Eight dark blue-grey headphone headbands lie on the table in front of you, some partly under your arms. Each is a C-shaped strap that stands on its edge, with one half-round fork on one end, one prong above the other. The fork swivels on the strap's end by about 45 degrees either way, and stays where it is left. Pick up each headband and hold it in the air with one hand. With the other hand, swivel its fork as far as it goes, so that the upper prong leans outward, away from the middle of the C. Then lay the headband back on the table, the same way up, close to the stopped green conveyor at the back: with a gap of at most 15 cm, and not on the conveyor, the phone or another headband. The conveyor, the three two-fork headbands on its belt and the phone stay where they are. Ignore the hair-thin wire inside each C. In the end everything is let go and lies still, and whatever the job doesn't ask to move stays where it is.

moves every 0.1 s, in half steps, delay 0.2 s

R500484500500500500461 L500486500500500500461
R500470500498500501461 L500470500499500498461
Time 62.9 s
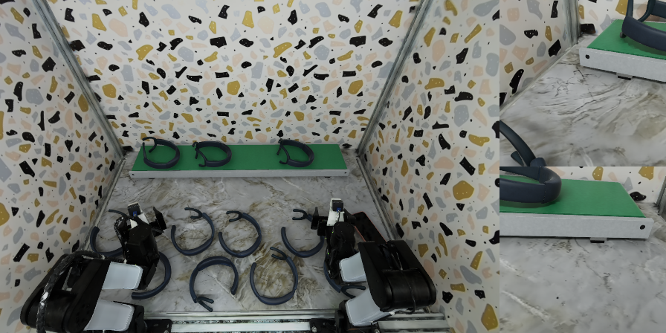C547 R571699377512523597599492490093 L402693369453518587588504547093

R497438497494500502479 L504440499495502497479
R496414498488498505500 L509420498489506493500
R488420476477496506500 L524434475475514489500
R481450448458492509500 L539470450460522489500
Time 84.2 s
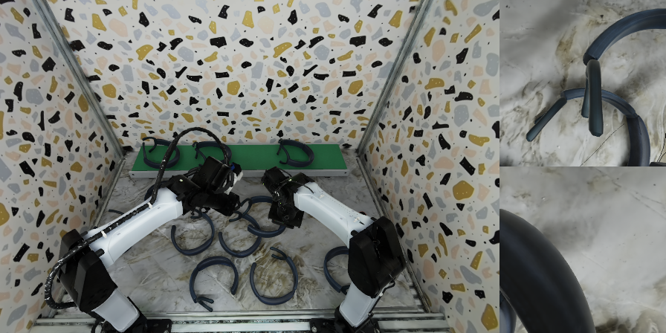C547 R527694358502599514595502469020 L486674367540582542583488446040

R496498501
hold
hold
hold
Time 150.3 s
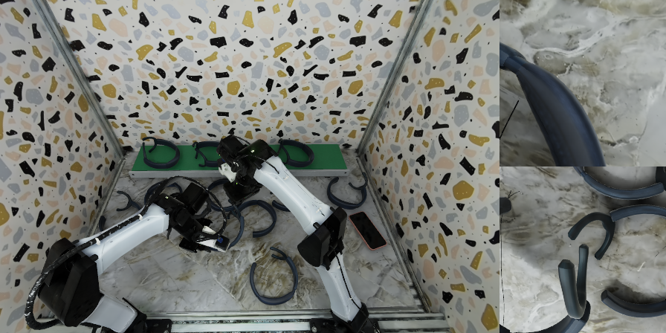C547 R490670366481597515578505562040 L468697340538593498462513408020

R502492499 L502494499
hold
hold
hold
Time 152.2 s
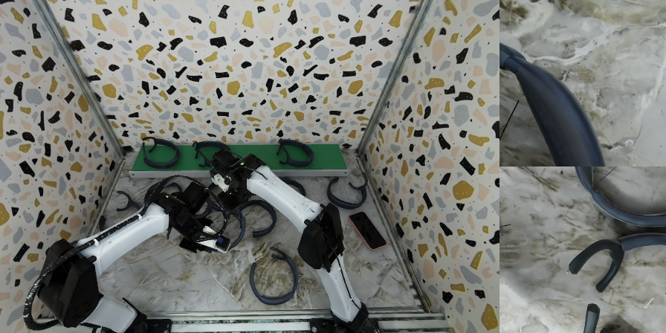C547 R484684369482597518572501569008 L469696338538592496461513409020

R492478494487480560494 L502500506
R491474492482472579494 L502500506
R495472491478468596494 L501500504
R494472492479464603494 L498502507
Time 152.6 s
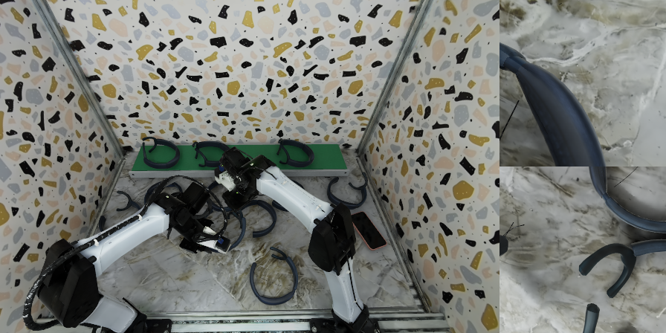C547 R485683368466593513569515571008 L470696338538592496460513409020

R497480497479464603494 L494502505
R504486499479466600494 L494502505
R504496502484472578494 L494502505
R507504502486480558494 L495502504
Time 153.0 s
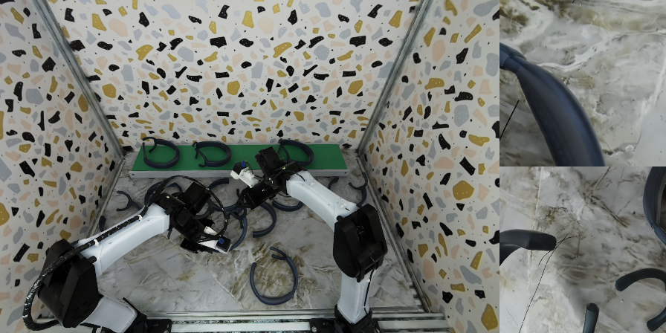C547 R489681369427568498545550574008 L470695338539592496460513409020

R503508503489486537494 L496502501
R501504502488486533494 L496502498
R504502499490488526540 L497502497
R507502499489490522540 L499500496
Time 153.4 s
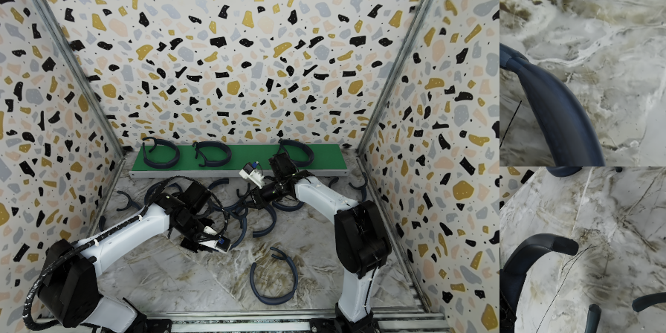C547 R489682370414550492528561574008 L470696339538592498459515410020

R512504498490492516530 L501502494
R514510499490494510500 L504502489497506500490
R520510499492498506500 L504502489497506500490
R530506501490502503500 L504500489497506500490
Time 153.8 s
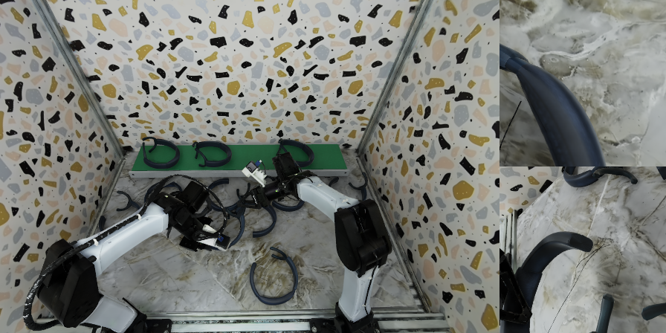C547 R490680370410542489521564574048 L469695340538592499463514408020

R562498506483520496500 L491506508494488499490
R593486512475534489500 L476512528493472498490
R602492473457552470500 L451524556485440494490
R594506438441566453500 L429536584479414494490
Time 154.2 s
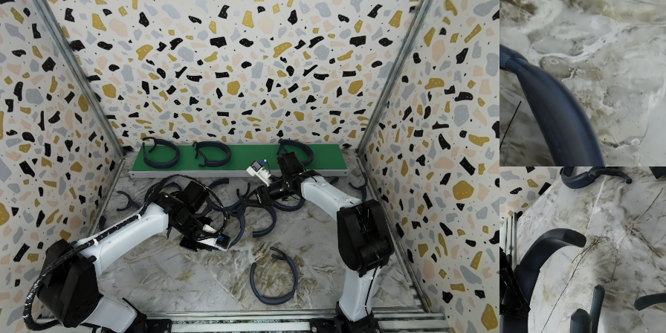C547 R495679371410542492524566571048 L469695340539592499464514408020

R577534398426572439506 L418544602474398490490
R566550388420576431506 L420548610471392487490
R567562393422582424500 L437558591477412488490
R574568395425588419500 L455566568483432488490
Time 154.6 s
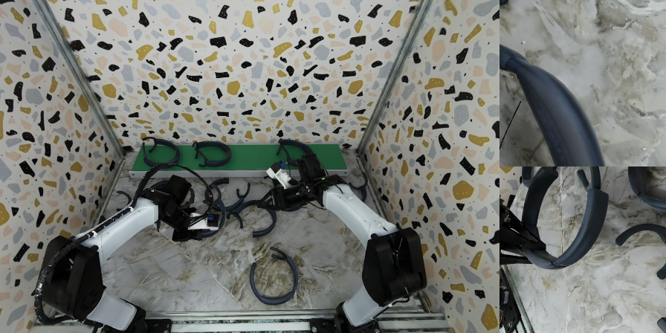C547 R509674361419559507555570546053 L457699352541591507506505400020

R584568392440594412500 L481564539491462492490
R593564387456596406500 L492558522496480495490
R597558379483586407500 L498540517500492497490
R603554373506578410500 L497528515
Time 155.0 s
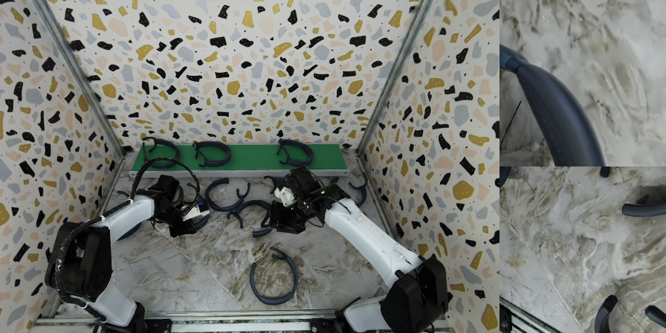C547 R514678343449585510586551503054 L449708361541590512538495408020

R600552376526550424500 L496518514
R592542388538526440500 L495516509
R576534422535508458500 L494514505
R557524453528500471500 L495514504
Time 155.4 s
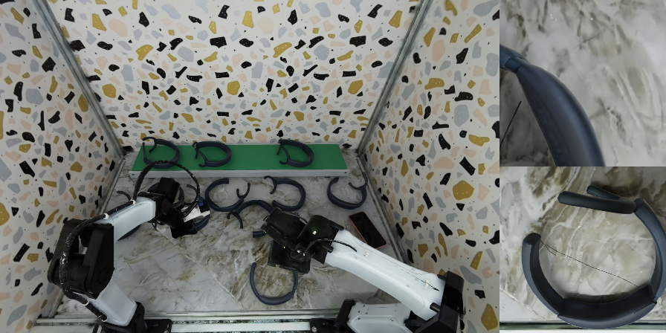C547 R522684318486597519598517486054 L449711362542590514540495408020

R541516490520506481500 L495514504
R530512509514510483500 L495514504
R523510515511510485500 L496514501
R520510515509508485500 L496508501
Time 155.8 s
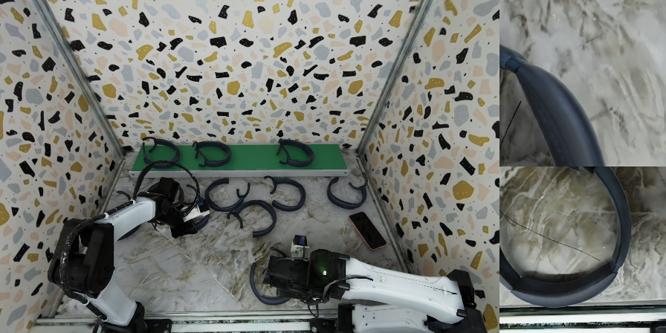C547 R528686307492595529599510492054 L449711363542590514540495408020

R519512513507506486500
R519512510506506485500
R516510510504504486500
R511506507502504490500
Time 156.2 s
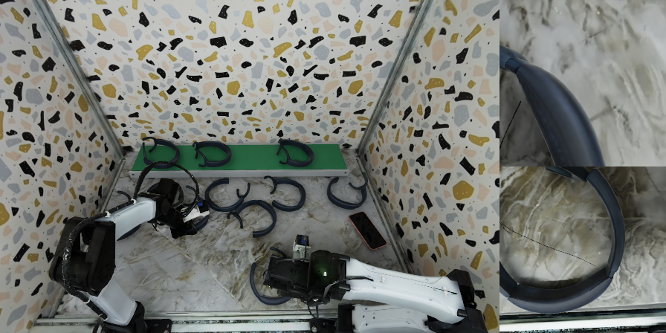C547 R529687308494595532599509490054 L449712363542590513541495409020

R505504503
R504502502
hold
hold
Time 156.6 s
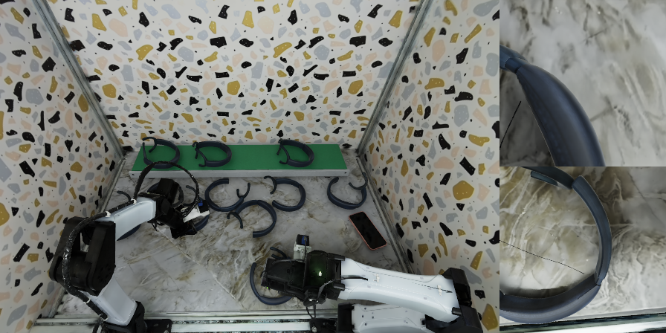C547 R530688309499594533599505488054 L449712363542590513541495409020

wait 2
R499518506498496501500 L498510501
R501538514500492503500 L497520503
R510582528500486503500 L498528501
R515612540499480508500 L498530501
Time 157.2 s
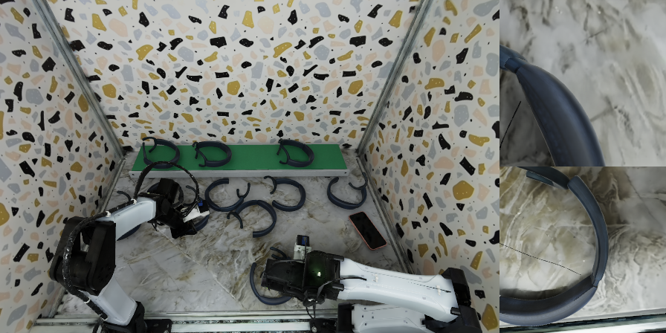C547 R532690310501594533599503488054 L448713363542590513541495409020

R504620543499482511500 L500522503
R483612542500486516500 L501514504
R459578539502490519500 L501506504504500502521
R453556534504496520500 L501502502503500500521
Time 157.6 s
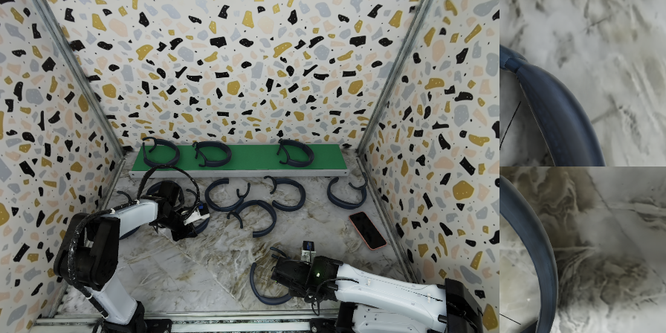C547 R541709314507595531599496489054 L448717363542590512541493409020

R454530525504496520500 L500498500501500502519
R462516516501496517500 L500494497
R468506511501496514460 L495480494500498503500
R475506508499496511460 L490468490501496502500
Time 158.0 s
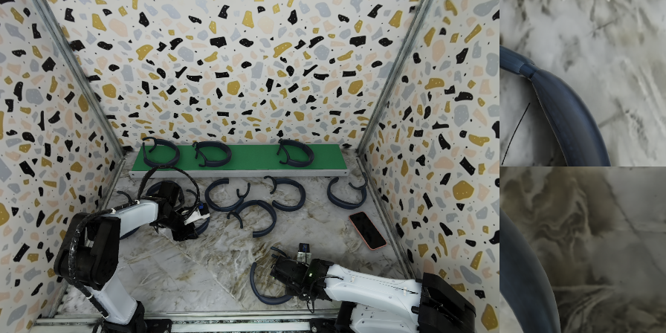C547 R539719318505595532599498489054 L448718364542590514541495409040

R480506504498496510464 L477424485504486499500
R486504501498496507485 L466382484507474496500
R490504498497496505488 L525372474513478487500
R492504496497496505488 L594382466516488479500
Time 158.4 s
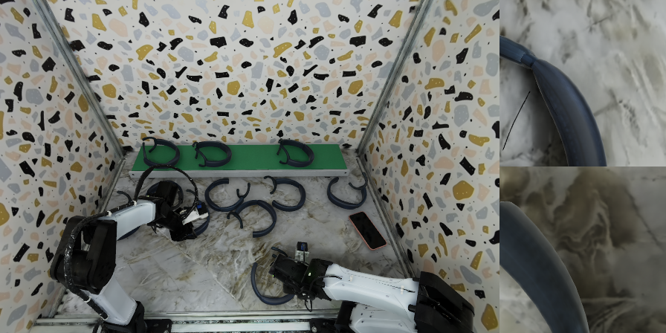C547 R537719320502594533599502489013 L446713362542589515544495410040

R492504496497496505488 L648402456516492466500
R492504496497496505490 L663410456516490456500
R492492496495496504490 L658408465512486446500
R493480495497494503490 L660398477512486436500
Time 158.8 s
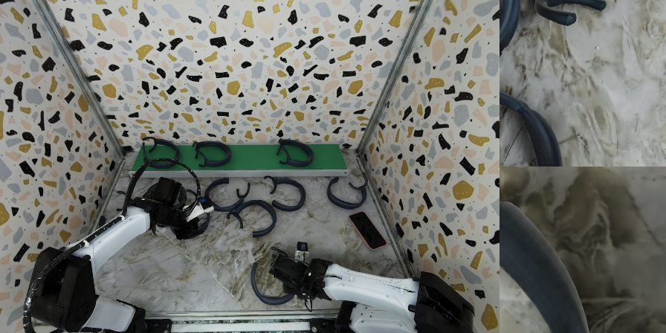C547 R537719320502594533599502489013 L460696357550583525546499411040

R490444498492478499490 L661396484507492437500
R486408501489464499490 L659398485504496439500
R483402532482448497490 L627410494505500452500
R485416554476434496490 L599424501505502465500
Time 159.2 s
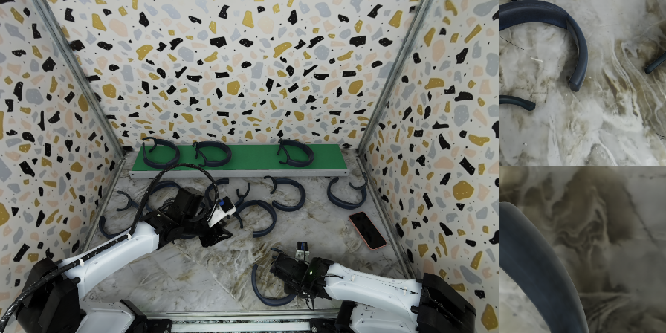C547 R538716319502595531600500493013 L485685349568567528545490411040

R494440565475420495490 L562436509508500475500
R488448561476408499490 L537444511509498482500
R484442565486404509490 L523456509510498487500
R480436571493404514490 L519462508510500490500
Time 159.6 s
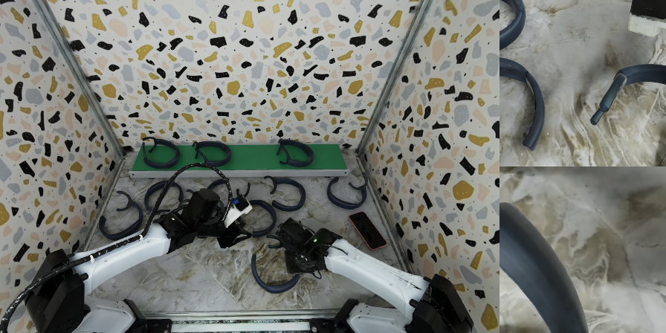C547 R538705330499598520599498515013 L498680347577559525542483411040

R484442562497426515490 L519462508510500490500
R485450551500446513490 L516464507510500490500
R483466527502466512490 L516464507510500490500
R482474510500478510490 L516464507511500491500
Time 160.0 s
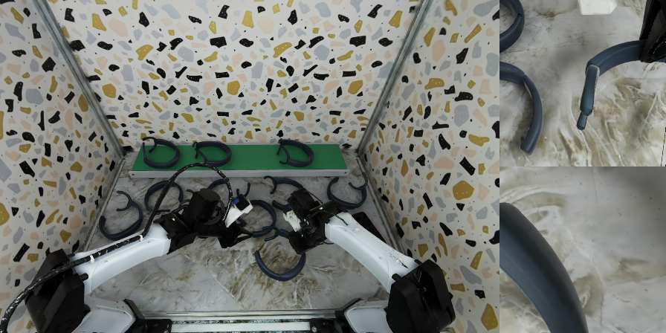C547 R539698342491599513587502548013 L498680347577558525542482411040

R483480501500486510490 L516466507511500491500
R484480503500492510490 L516466507511500491500
R484480506502496509490 L513468510509498492500
R484480508502498509490 L508472509508498494500
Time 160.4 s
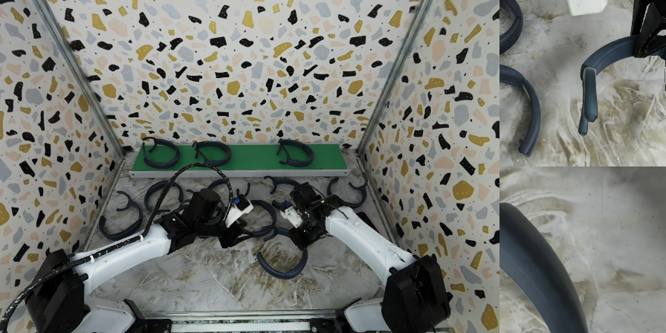C547 R539697343489599511582503557013 L499679346578557525541482411040

R485482507504498507490 L504482507505498496500
R490490503 L500494503
R494498499 L498498501
hold
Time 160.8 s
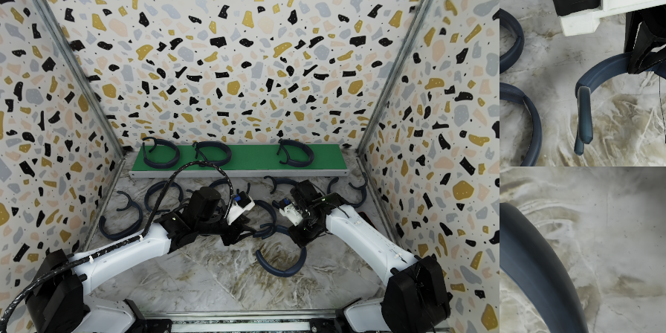C547 R538694344486598512581505559013 L501676347580554526541484410040

hold
hold
hold
L515508506498498501500
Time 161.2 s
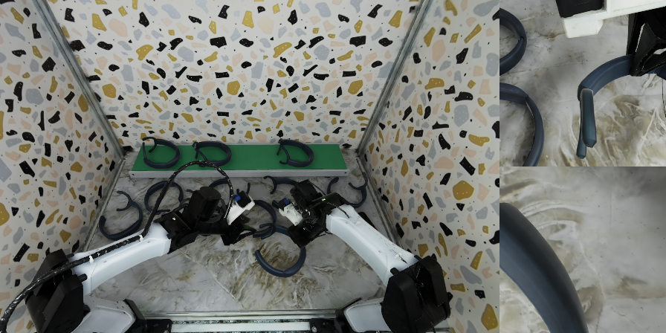C547 R537694344485598511581506559013 L501676348580554527541484410040

L531518513497496503500
L555534522495492504500
L569552534491490505500
L562554532491492505500
L550544529495496504500
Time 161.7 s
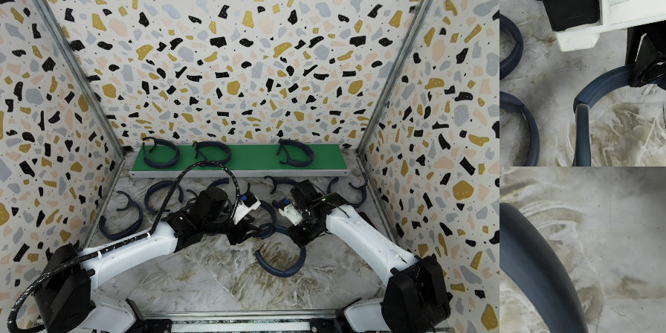C547 R537694344485598511581506559013 L506677349579555527542484411040

L529524520
L520514515
L510510510499500498460
L506514508496500501460
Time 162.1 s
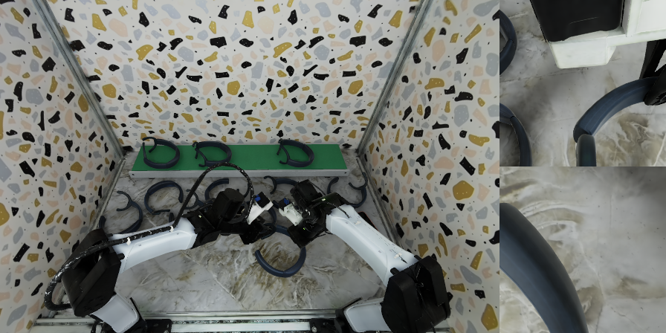C547 R537694344485598511581506559013 L513683352578557527544482412040

L504516502493500504482
L504518499490500503492
L503518500477500503492
L501518502464500504492
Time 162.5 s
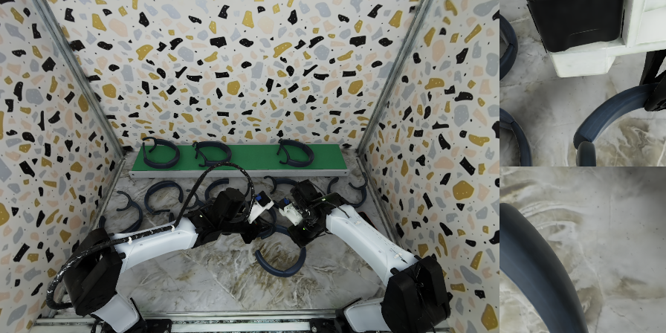C547 R537694344485598512581506559013 L514683352578556528544482412009

L504518505437498505492
L504520505415494508492
L502522506398492509492
R496500495 L500524503390492511492
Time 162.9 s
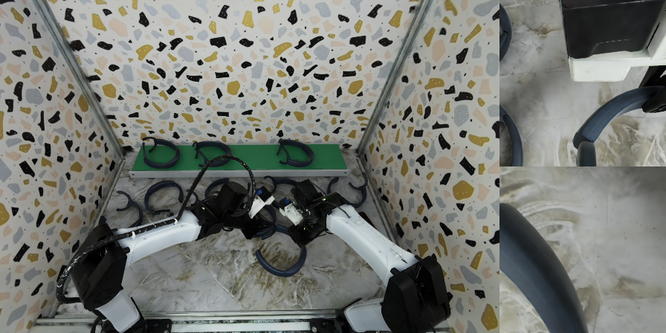C547 R538694345485598512581505558013 L515683354576561519546469417009

R495500494 L498528504391490512492
R494500492 L497532505391490512492
R492500491495498504490 L496532501412490510492
R492500491495498504490 L494532499431492510492
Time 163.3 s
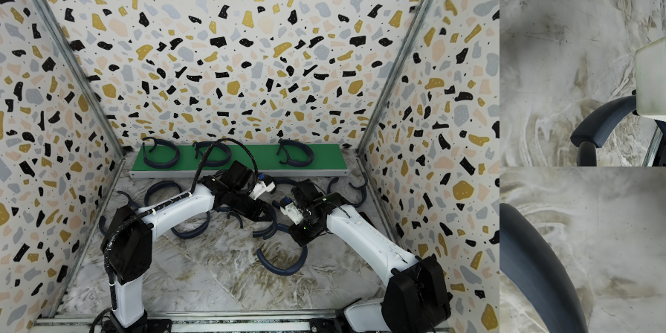C547 R539694346487598514582503558013 L516684359573568492552437442009

R488500492497494505490 L491530495449492511492
R486500496498490504490 L486528496454490510492
R486500496498488504490 L483528496461488509540
R486500496500486503490 L482530497464488506540
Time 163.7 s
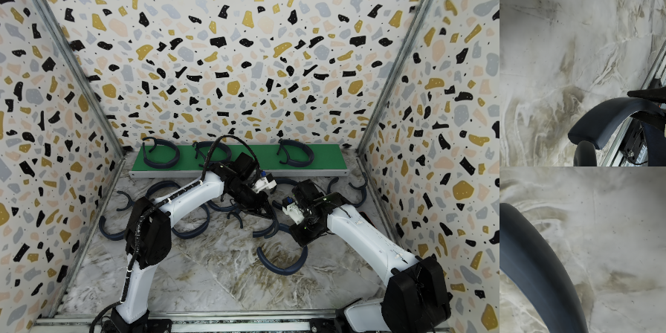C547 R539694345487598513584504553013 L517685360571566477553427457009

R490498498500488503490 L479526497471492506529
R498500501 L481518492477498503500
R504500505 L477512491480500504493
R504500505 L472504492481498502492
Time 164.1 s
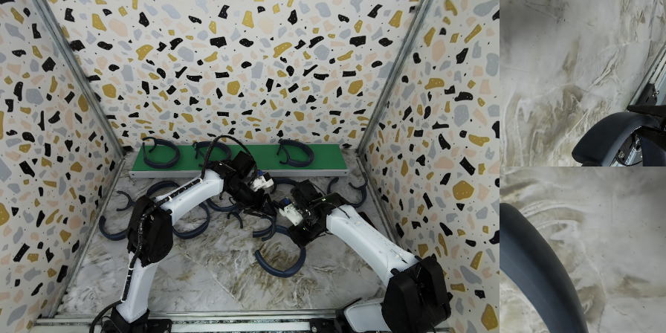C547 R537694344484598511581507559013 L516685362572565476557425465048

R504500505 L451486494493500501495
R504500505 L434468492504504502500
R504500505 L434456482508506501500
R503500503 L440450469510508500500
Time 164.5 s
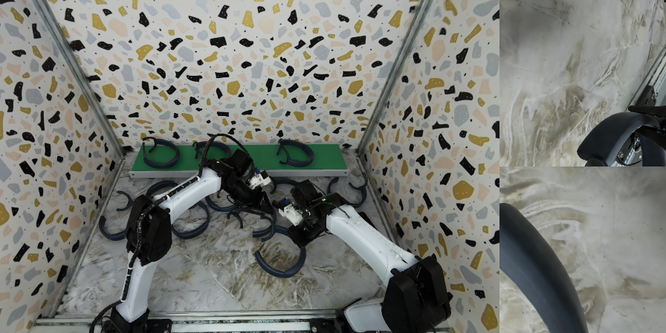C547 R537694344484598511580507560013 L513684364572565478557425466041

L459474466504508502500
L472502469497508505500
L477522478491506508500
L478528479488504507500
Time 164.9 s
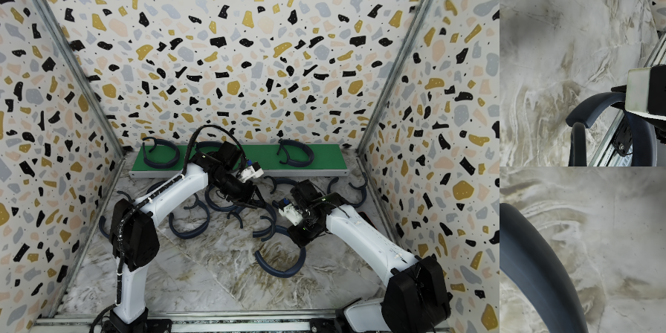C547 R537694344484598511580507560013 L508674363574565483554427458041

L479526481488504507500
L480526482488502507500
L484518484489502506500
L490512490493502504500
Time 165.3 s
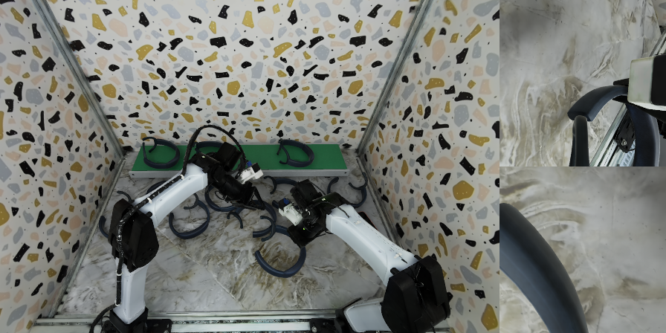C547 R537694344484598511580506559012 L507675362573566481554427458041

L495504494
L499502496
hold
hold
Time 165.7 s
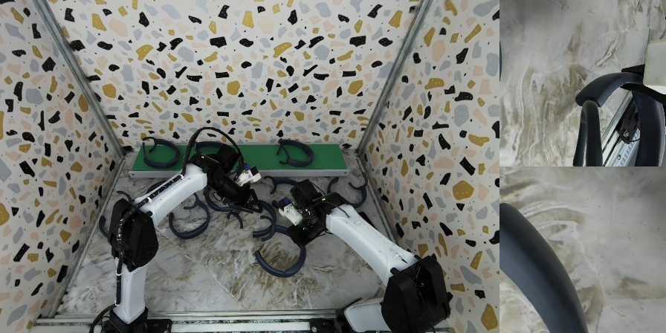C547 R537694344484598511580506559012 L505677361571567479556428459041

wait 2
R514504514502506499490 L483494501501494502500
R531506529503514500490 L464486504505490506500
R567512562504526499490 L420462504517480514500
R593518587506534498490 L386430503531470521500
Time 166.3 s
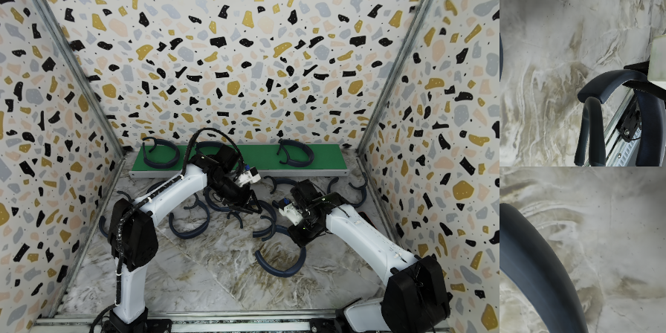C547 R538694345485598511581506558012 L504678360571567478557428461041

R611524603509534495490 L357410499541464531500
R617524611509530492490 L344406499546460540500
R620524611509522492490 L339420500545456548500
R621522615509518492490 L335438501543452555500
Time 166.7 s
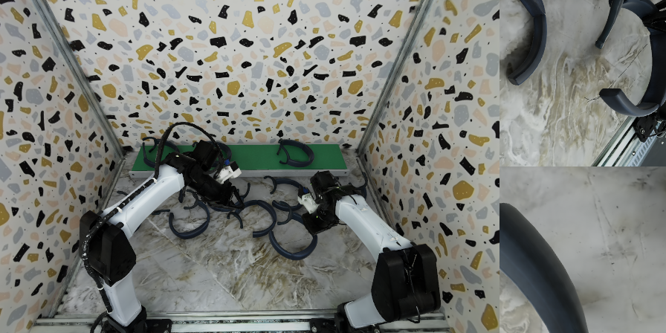C547 R553698357489598514592505538012 L487668360567574496567437460041

R623524611508514491490 L331444502541448559500
R623524608506514492490 L328438502541446559500
R596534582505508493490 L325430502540444555500
R568546558505504496490 L324420503540442552500
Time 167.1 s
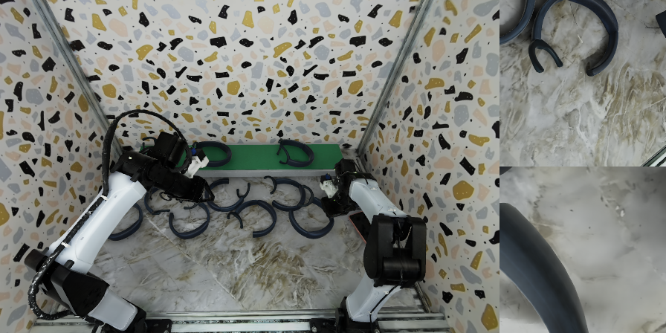C547 R573703375495598518597501523012 L464655359548584527586462465041

R532550523 L329416504537440548500
R513548510 L337416500530442543500
R504536502500496500490 L372434502521452532500
R501532494 L402450501516462523500
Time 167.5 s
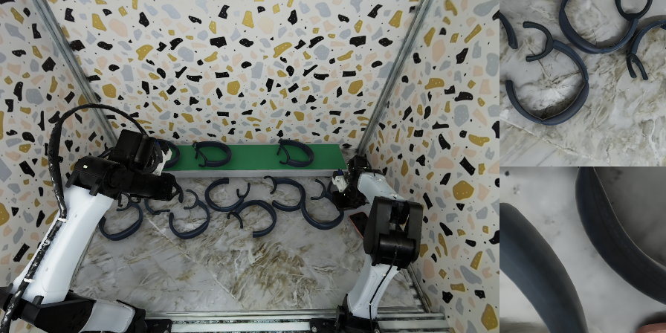C547 R585709385498598520599499517012 L440644358520584550598487484041

R498526491 L440470500510476515500
R498520488 L463478502509484511500
R497518487 L477478503509488508500
R496518485496496501490 L481478505511490507500
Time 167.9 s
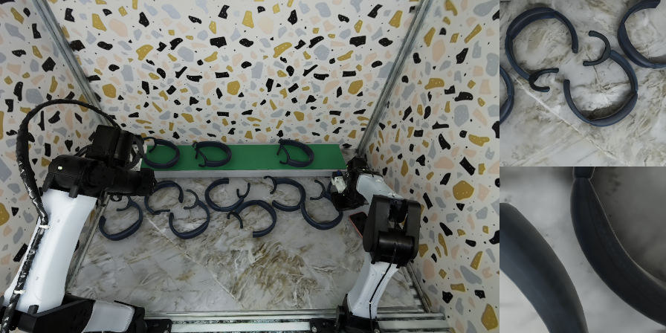C547 R585711386498598521598498518012 L428639358504583555600496499041

R496516485496496501490 L482478507511490507500
R496516485496496501490 L484476508512490505500
R498512488 L487478506511492504500
R498506494 L492484506507494502500
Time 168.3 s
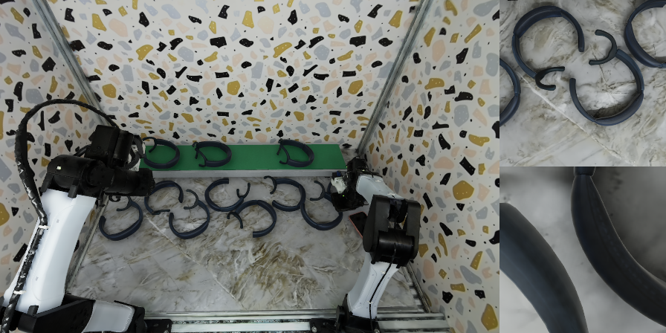C547 R585712385498598520598498518012 L427639357501583555600498500041

L497490505506496501500
L499494506
L502500506
L504500505
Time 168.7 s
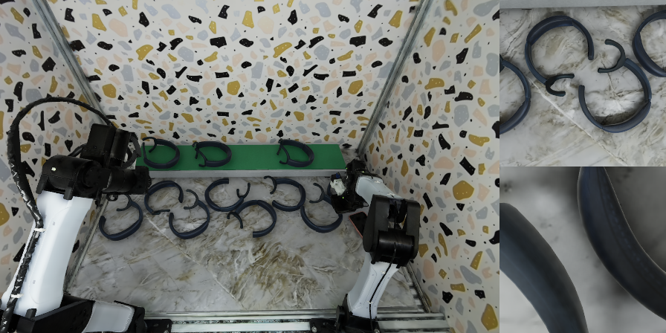C547 R585713384498598519598499519012 L425636358498581558600500503041

L503502503
hold
hold
L503504500
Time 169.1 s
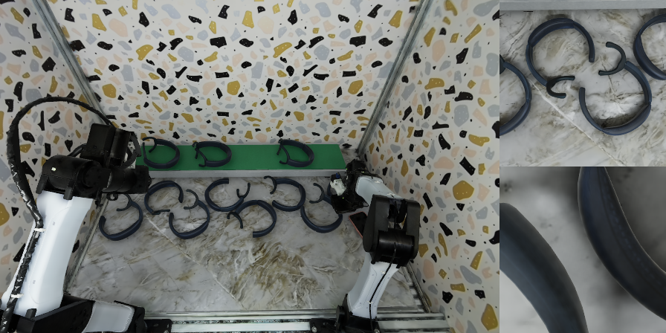C547 R585713384498598519598499520012 L425636358498581559600500504041

L503504500
L502504499
L502504499
L502504499
L502504499
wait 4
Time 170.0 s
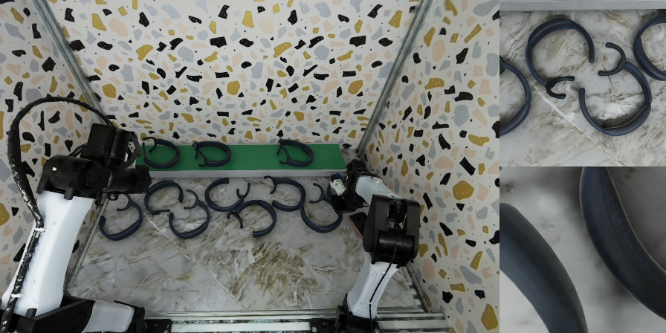C547 R585714384497598519598499520012 L425636358498581559600500504041

R503508500
R506520501
R506526501
R504532502
R503528503
R501524504
R501514504500500500529
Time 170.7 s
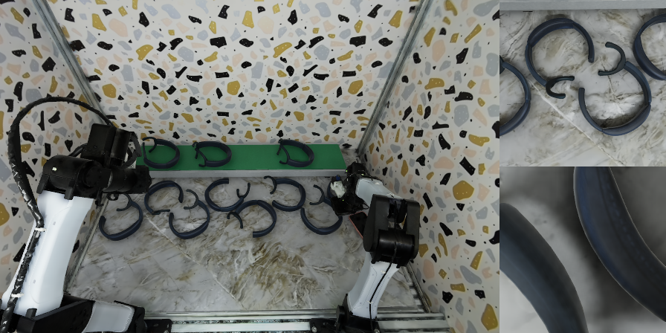C547 R585716383497598519598499519012 L425636358498581559600500504041

R501510504500500500529
R500506503500500500523
R501504502
R500488497
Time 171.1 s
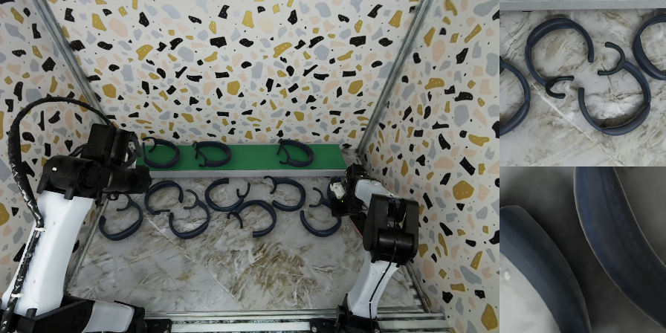C547 R585718384497598520598499519040 L425636358498581559600500504041

R502474493
R504428483502506499500
R505380478506512498500
R480332470516514494500
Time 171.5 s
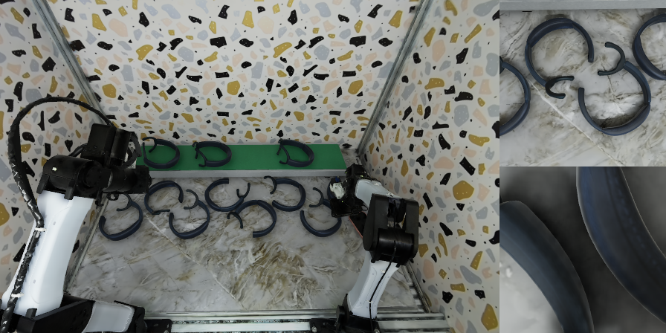C547 R585718383497598518598500519040 L425636358498581559600500504041

R455310462522516492500
R440316443525520492500
R431328438523522494500
R437338436526524497500
